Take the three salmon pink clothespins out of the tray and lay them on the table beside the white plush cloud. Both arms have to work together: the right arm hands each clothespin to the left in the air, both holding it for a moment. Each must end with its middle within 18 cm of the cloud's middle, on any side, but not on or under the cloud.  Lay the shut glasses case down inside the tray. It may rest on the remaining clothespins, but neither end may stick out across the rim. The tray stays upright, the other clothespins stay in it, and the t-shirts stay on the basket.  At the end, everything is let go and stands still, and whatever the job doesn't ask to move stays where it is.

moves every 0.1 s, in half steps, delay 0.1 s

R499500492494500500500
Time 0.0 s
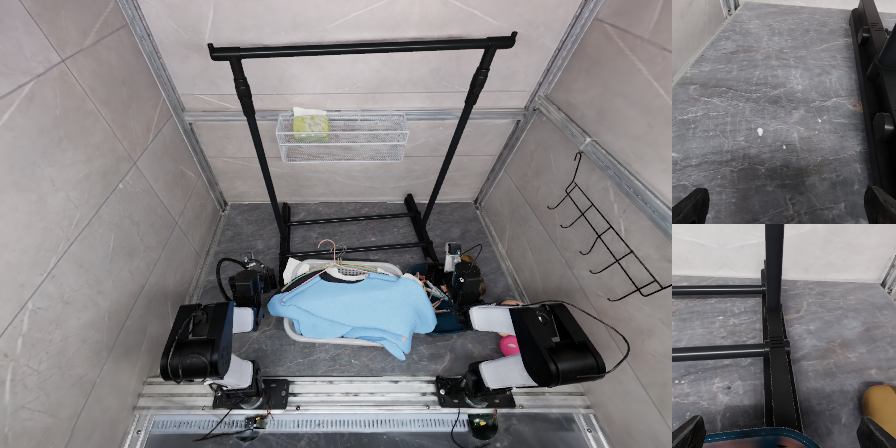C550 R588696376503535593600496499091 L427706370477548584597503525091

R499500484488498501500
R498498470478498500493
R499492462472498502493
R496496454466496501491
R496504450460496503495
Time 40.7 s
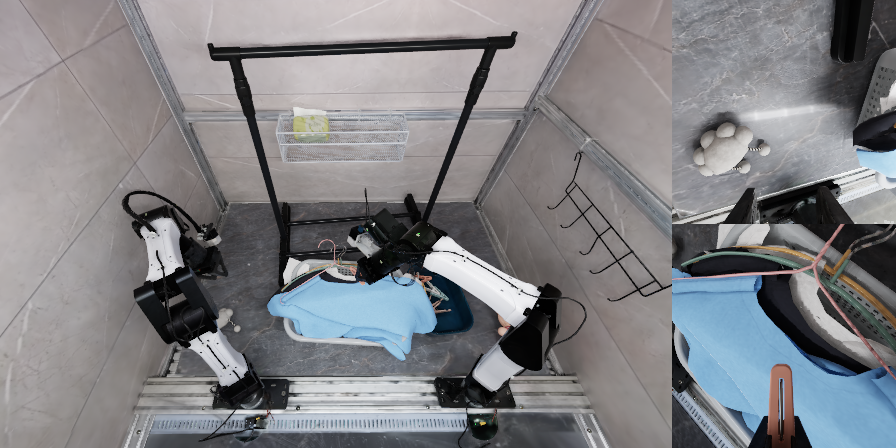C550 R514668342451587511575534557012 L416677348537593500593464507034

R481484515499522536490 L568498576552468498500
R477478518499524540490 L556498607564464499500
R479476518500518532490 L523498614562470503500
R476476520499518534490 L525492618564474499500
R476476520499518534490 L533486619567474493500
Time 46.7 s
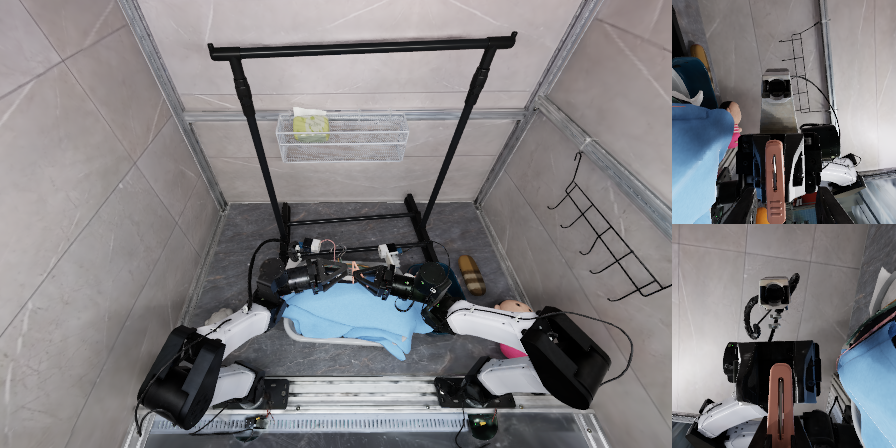C550 R510659339403497525501599512012 L505657343597495524499401485034

hold
L513500507
L525500514498498502500
L532500521
L532496527
L526496528500494500500
L522496526500494500500
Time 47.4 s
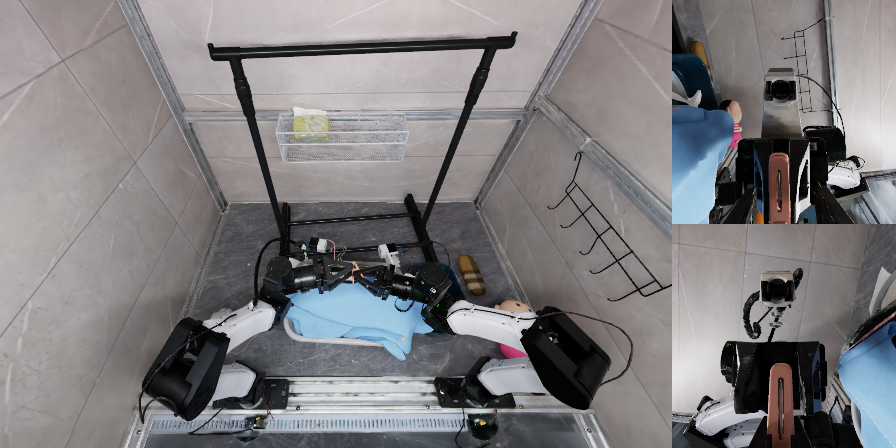C550 R510659339403497525501599512012 L509658344597496523499401486034

L520494524500494500500
L518490523502494500500
L518490521502494500500
L517492519
L513496517
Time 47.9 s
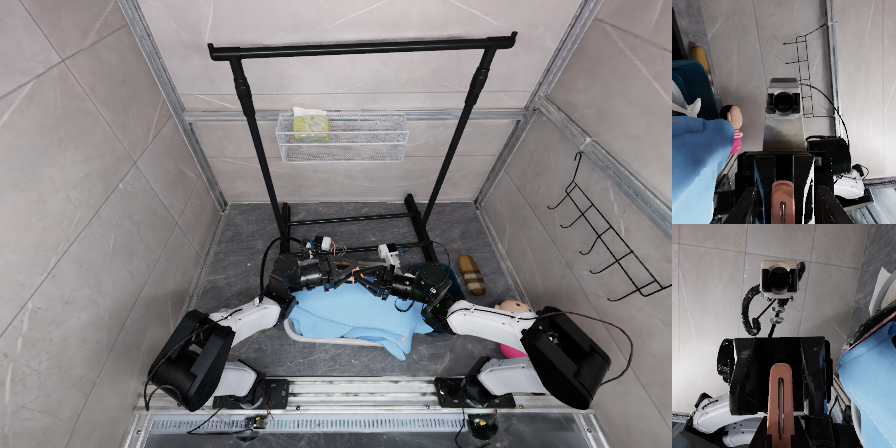C550 R510659339403497525501599512012 L513658346597496525500401487034

L509496515
L507496513
L507496513
L505496512500498500467
L505496510500498500467
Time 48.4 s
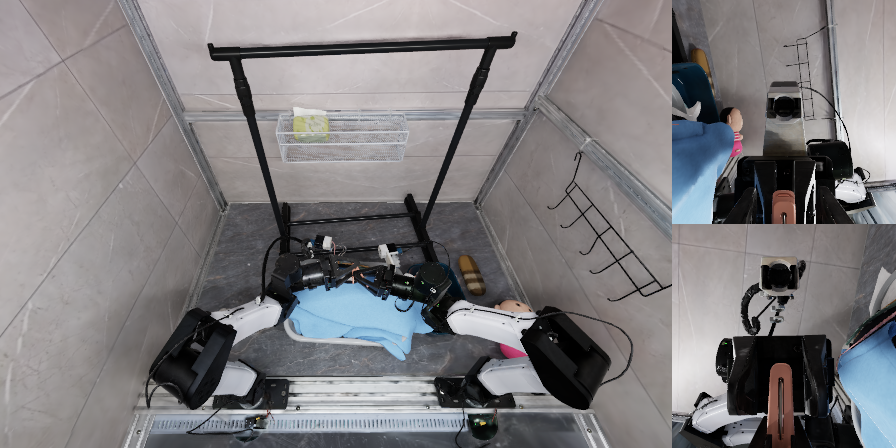C550 R510659339403497525501599512012 L513658347597497526500401487015

L505496508500498500486
L504496506500498500490
L504494506500498500490
L502496506500498500490
L502496504
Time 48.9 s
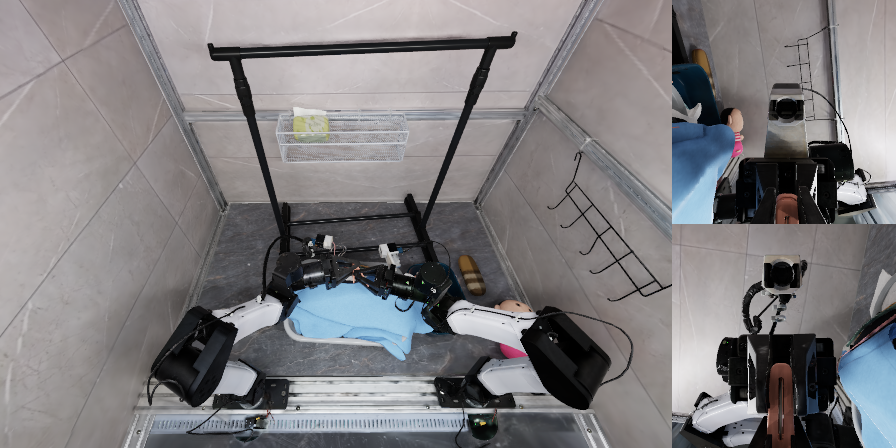C550 R511659340403497526500599513012 L513658348597497525501401487011

L502496504
L502496504
L502496504
R498502498 L502496504
L502496504
R498502498 L502496504
L502496504
L500496504
R498502498 L500496502
R500502498500500498522 L500496502
R500502496500498498522 L500496502
R527504494498500498518 L474496504502494502490
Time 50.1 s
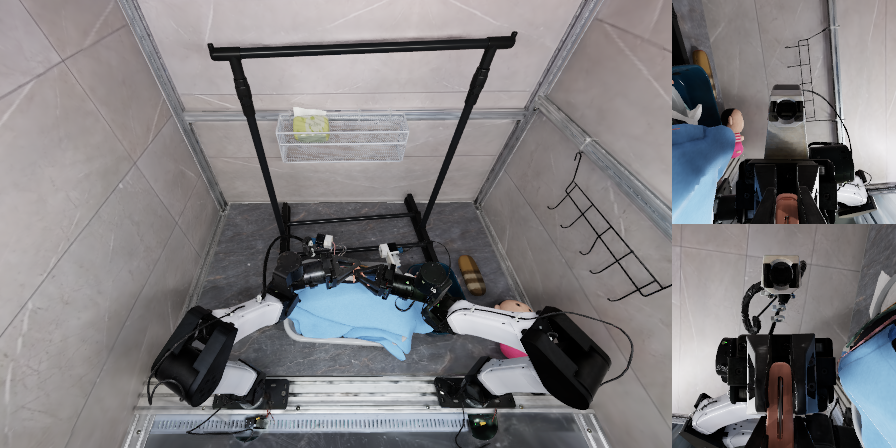C550 R511659340403498526501599511032 L514657349596497527501401487011

R553498492 L444502500500494506490
R564492505496512494500 L425502516501484514490
R562488527489520487500 L418498528504478522490
R538496525489518487500 L445506516502486522490
R531504537483522483500 L448514526498484528490
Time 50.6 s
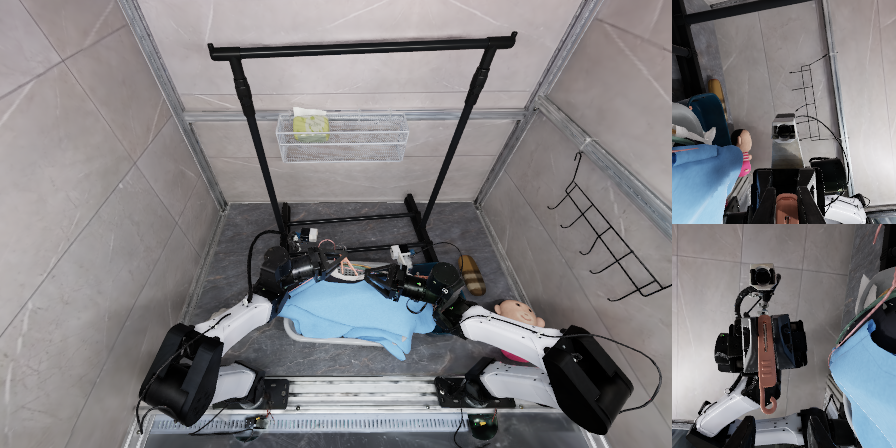C550 R520659340405504531506600507032 L503654354592502540509402484011

R532500547483526481500 L441522534496480532490
R530488547489524485500 L446522528496482528490
R536484549491528483500 L440522527496480530490
R540494549487530481500 L434524527495480534490
R537494543489526483500 L442522522496484530490
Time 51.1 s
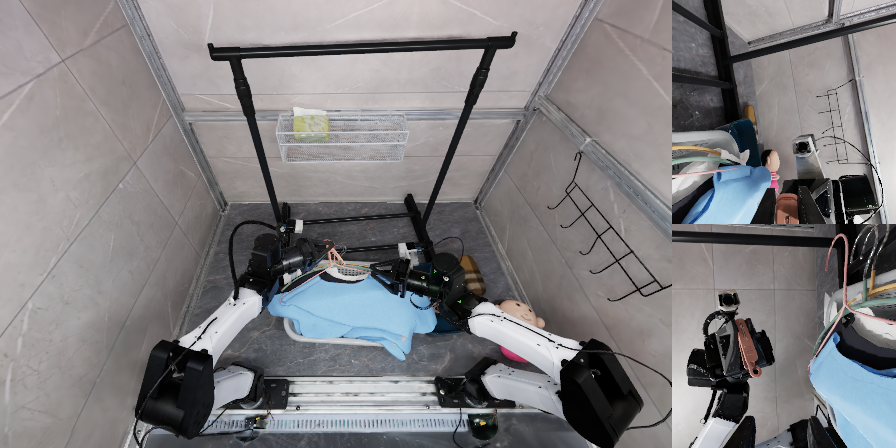C550 R524662346411520540519598493032 L493655363584517552528405487011

R541494543491528481500 L434522521496484532490
R545498542490528479500 L428528518493484536490
R541494537493526481500 L435524515494486530490
R545494540494526479500 L431528515491488533490
R549498538492526477500 L427538512487490535490
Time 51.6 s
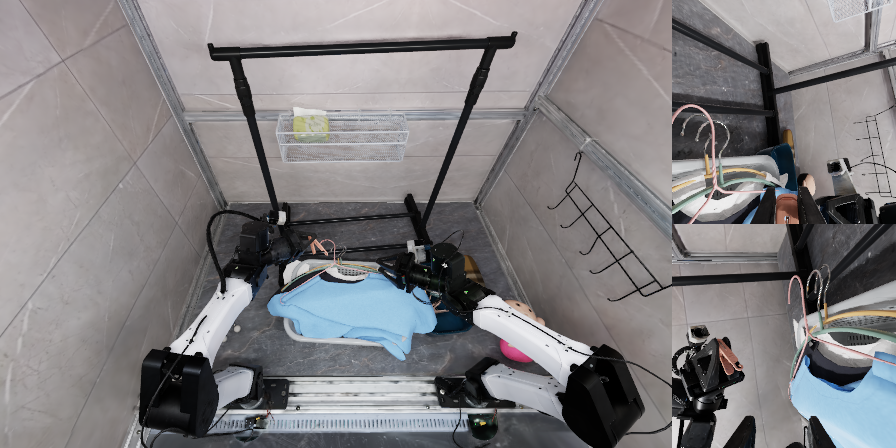C550 R529665351420535549530594481032 L480655369571532563547412492011

R547496538492524479500 L433540511485492533490
R549500536492526477500 L427544508483492533490
R550512534488526475500 L424550502481494535490
R548514532488524477500 L428546500481496533490
R552516534488524475500 L424546496479498532490
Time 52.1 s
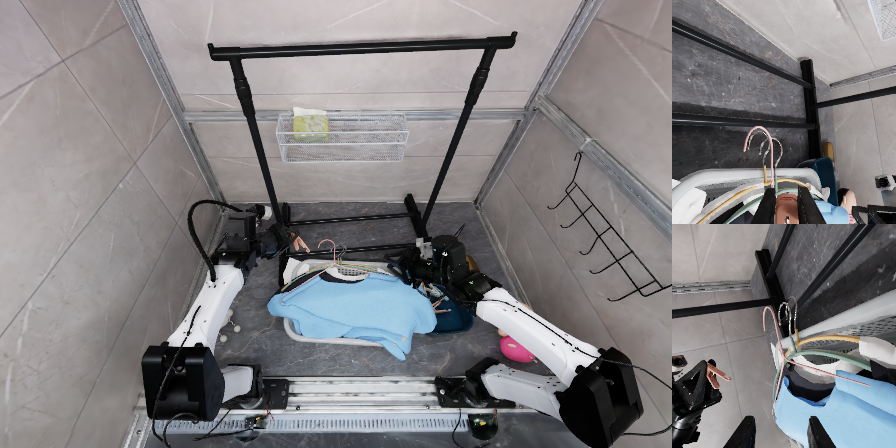C550 R536668356432550554539587469032 L465659375556550566565424502011

R556514532488524475500 L424548492477500534490
R552512530490522475500 L429548488478500530490
R554512526490520475500 L425550484476502530490
R556516524488520473500 L421554480472504530490
R556516524490520475500 L425550480472504528490
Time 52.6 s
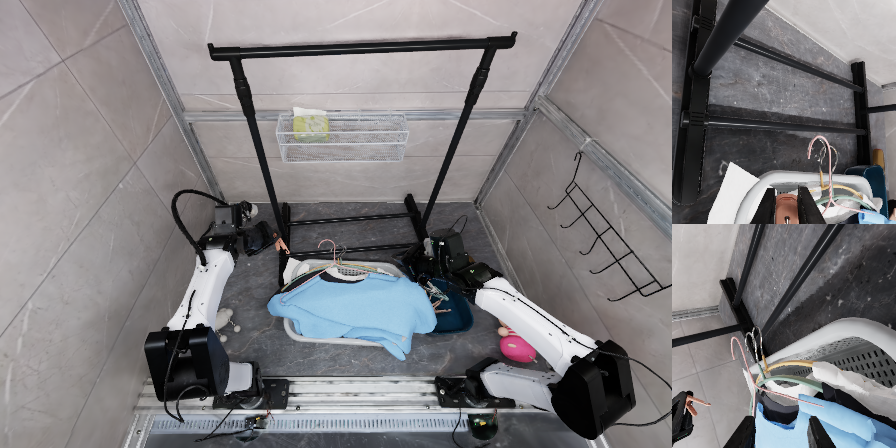C550 R544673359446565554548576456032 L450664377541567562580441511011

R556518522488520473500 L424552474470508526490
R559520521488520471500 L426556468468510526490
R557516520488518473500 L428552466468510522490
R561518519488518471500 L429554462466512519490
R563520517486518471500 L429556456465516517490
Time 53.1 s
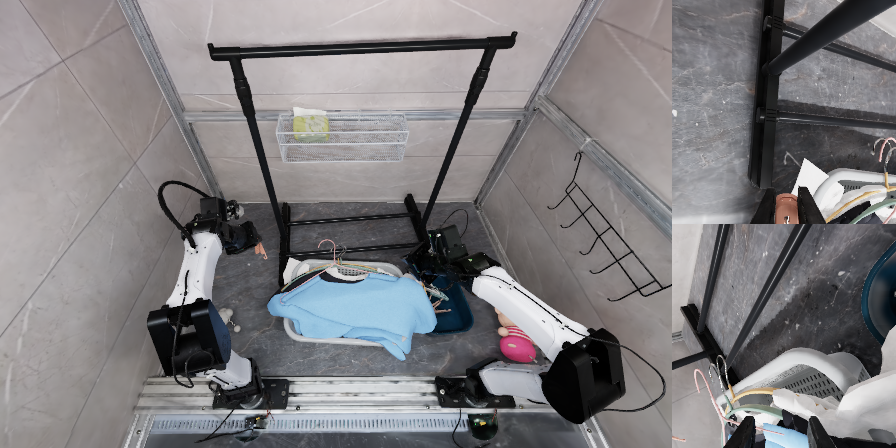C550 R552678361462577551554563445032 L434671377528582550589459517011

R561520515488516471500 L431552457465516515490
R563522513486516471500 L433554453463518513490
R565524511486516469500 L434556447461520511490
R563520511486516471500 L440552447461520507490
R563522509486514471500 L440556441460520503490
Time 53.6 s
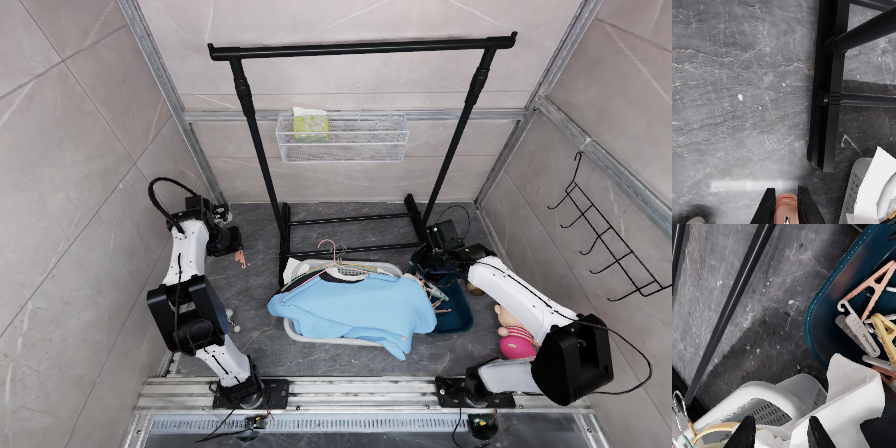C550 R561685362479588543559547435032 L418679374520592533595474515011

R566524507484514469500 L443556437458522501490
R564522507484514471500 L451552438460522497490
R560532507484514469500 L457558436460522497490
R556538504484514469500 L461566437460522495490
R552542504484512471500 L465568437460522495490
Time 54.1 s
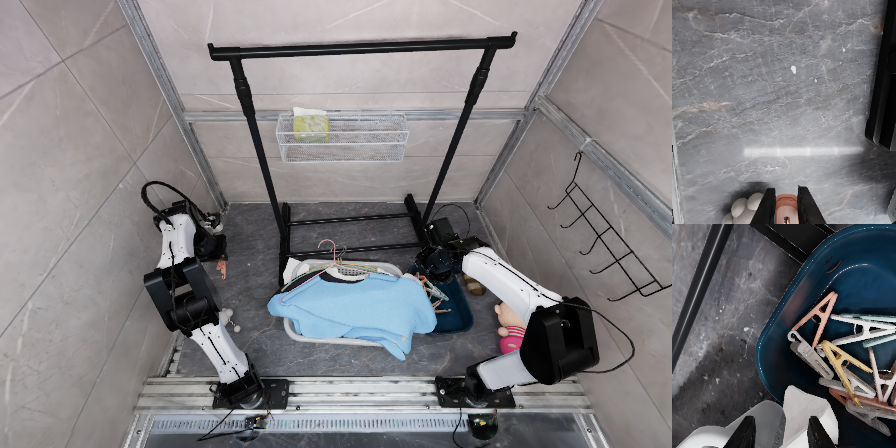C550 R569693362495594533562529427032 L405689368516598512598482508011

R544528505490510477500 L480552448468516494490
R533524509495510482500 L491548455474510496490
R525524512497510484500 L503542462480506498490
R521530512497512484500 L505546464482504499490
R519532512499512486500 L509552465482502497490
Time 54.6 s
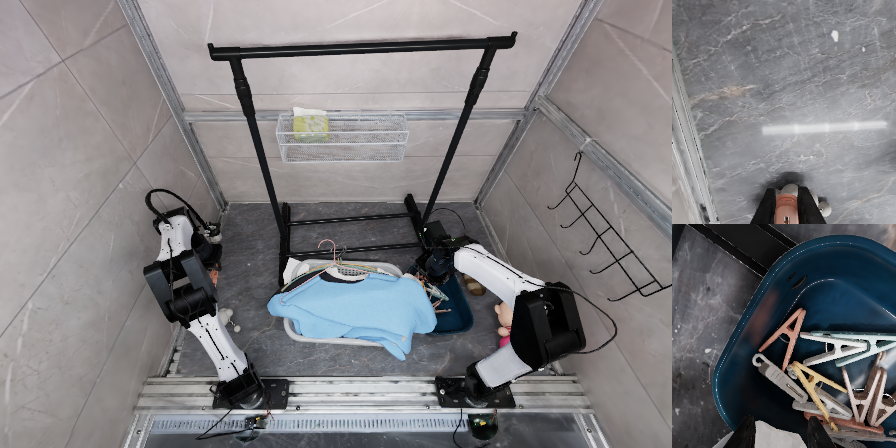C550 R573700362505596526562517424032 L399696365511599500599489502011

R515524511501512488500 L511552467484502495490
R513520509501510488500 L512546471485500493490
R513522507501510490500 L514542473485500493490
R516522505499510490500 L516540473485500493490
R516520505501510490500 L518542469485500493490
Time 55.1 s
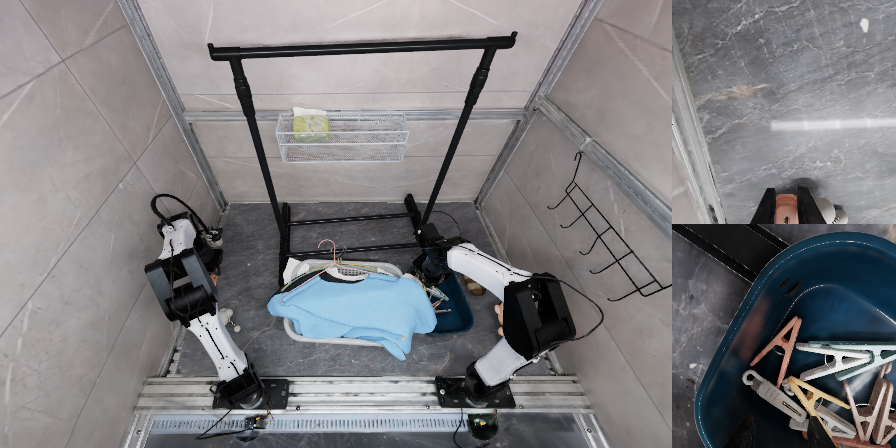C550 R573704363509596525561514422032 L397701364507600498600493501011

R514520505499510490500 L519542467485500491490
R514516503501508490500 L521536468485498489490
R514512503501508492500 L520530469487498489490
R516506503501508492500 L522526470487498487490
R516506501501508492500 L522524470487498487490
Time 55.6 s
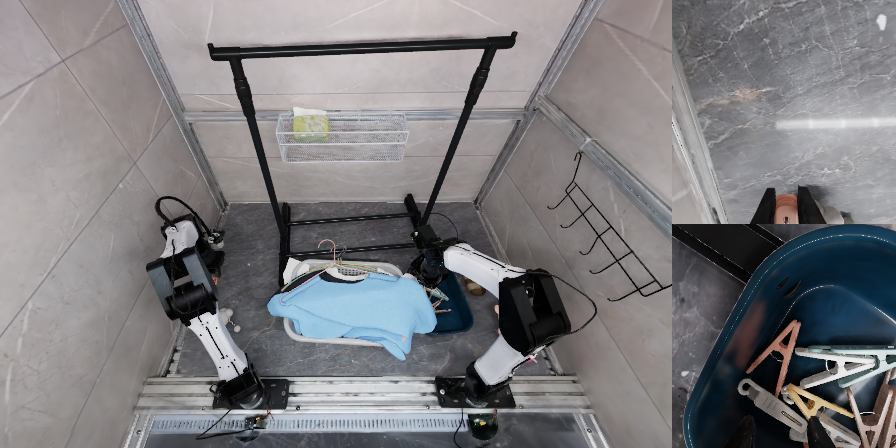C550 R573706364511596524561513421032 L397704364505600496600495500011

R516506501500508494500 L524522470487498487490
R514504501500506494500 L524522470487498487490
R512504501500506494500 L522518472489498487490
R510504499500504496500 L518512479491498489490
R508502499 L513504487497498492490
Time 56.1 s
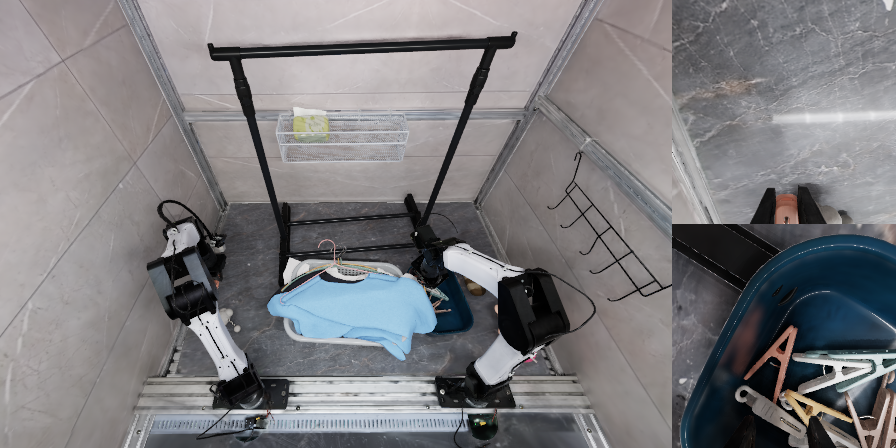C550 R574707364514596524559511420032 L399707361508599491600492501011

R504500498 L508500495
L504498496
L502496500
L500496500
L498496502
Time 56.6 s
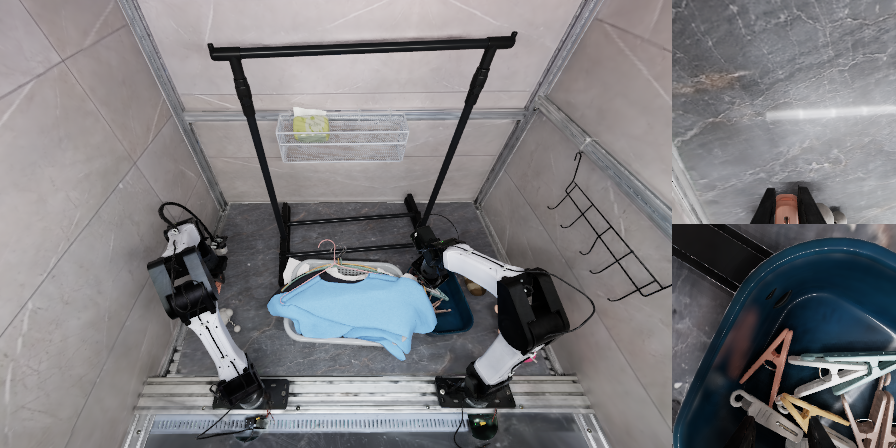C550 R574707364515596524559511420032 L400707360511599491599489501011

L498496502
L498496502
L498496502
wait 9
R501524508502500500489 L498522500497502514490
R505548516502500500489 L496548500494502524490
R507556519502500500493 L494560500494502524490
R506556521 L494556504499502518490
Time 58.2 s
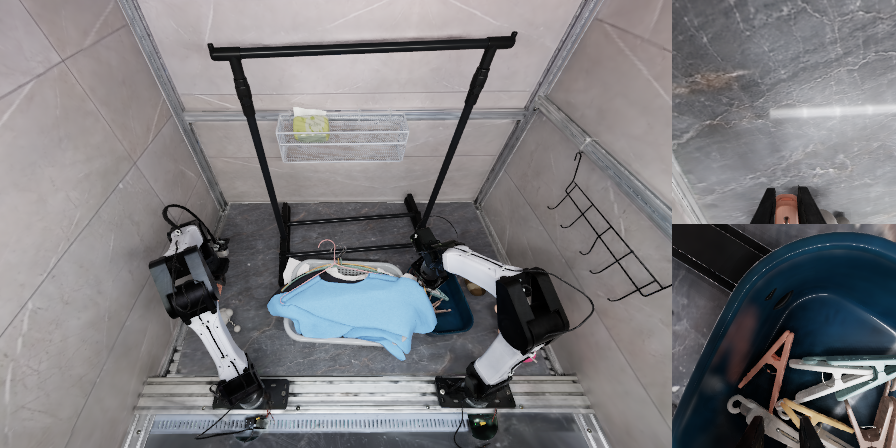C550 R575711364515596525558512420022 L401712359506599487600494500011

R504546520 L485542511503498512490
R501536518 L485538509501498510490
R501534514 L490530505499498508490
R503532510 L494528500
R504528506 L494526496496498504515
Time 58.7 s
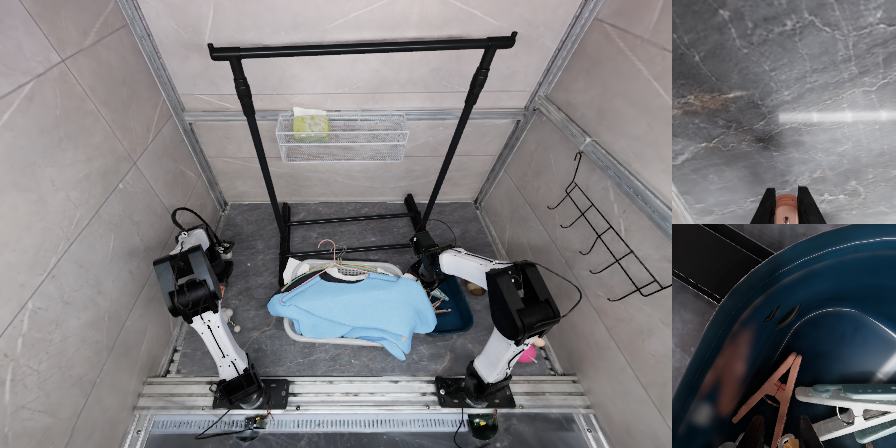C550 R575716367515595526558513420022 L400715361502600490600498499011

R502522504 L496524494496498502515
R500518500 L496524496496498502513
R500516498 L498524494
R500518498 L498520494
R500518498 L498514496
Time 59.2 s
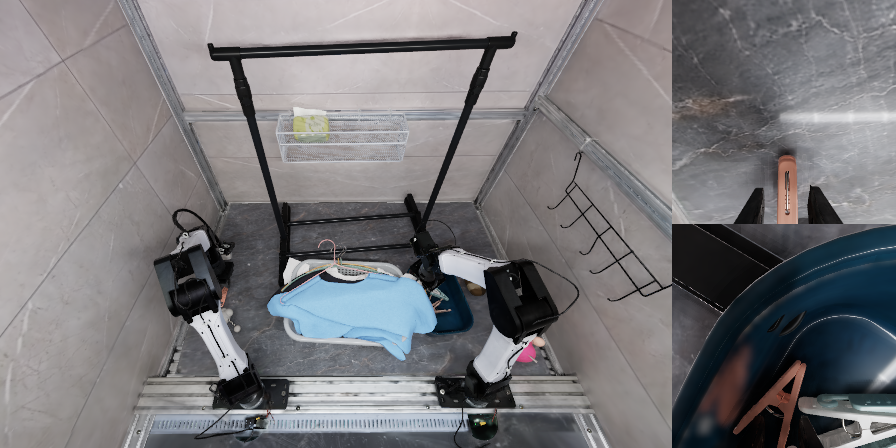C550 R576717368515595527558514420022 L400717360501599489600499500025

R500514498 L498506500
R500508498
hold
hold
R500502500500500500478
